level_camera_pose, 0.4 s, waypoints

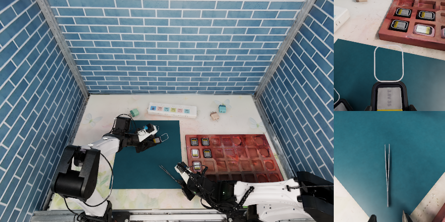R 78 806 272, -54 66 52, 70 0 72, 26. L -56 782 452, 81 52 26, 30 2 -95, 36. Camera 881, 1 77 64, 100 -2 0
R520702318446566552570500572026 L486695363581552526530502405036

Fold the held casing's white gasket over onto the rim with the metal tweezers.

R520701319447565554571500571026 L490694357586551506507500400029
